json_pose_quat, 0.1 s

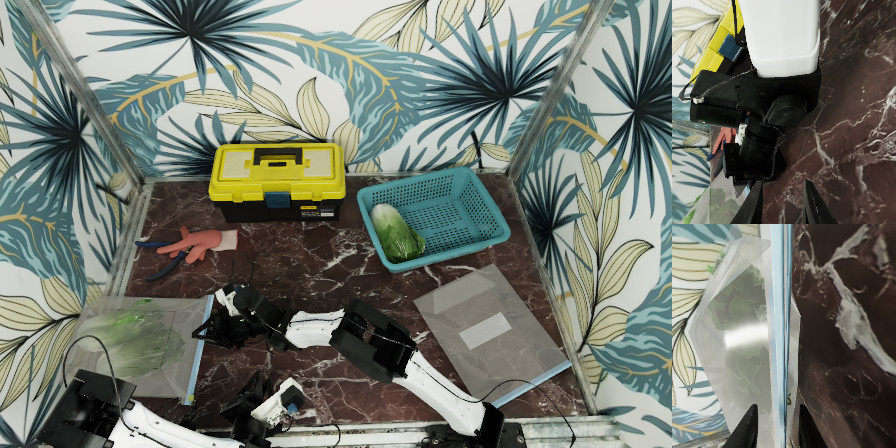R 237 304 41, -7 94 -32, -2 -32 -95, 27. L 106 136 147, 91 -11 -40, -38 -60 -70, 27. Camera -97 2 996, 56 -2 -83, -3 -100 1
{"right": {"position": [0.237, 0.304, 0.041], "rotation": [0.581, -0.813, -0.012, 0.033], "gripper": 0.027}, "left": {"position": [0.106, 0.136, 0.147], "rotation": [0.203, -0.736, 0.398, -0.508], "gripper": 0.027}}

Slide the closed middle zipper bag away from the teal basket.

{"right": {"position": [0.239, 0.269, 0.059], "rotation": [0.579, -0.815, -0.009, 0.033], "gripper": 0.029}, "left": {"gripper": 0.028}}
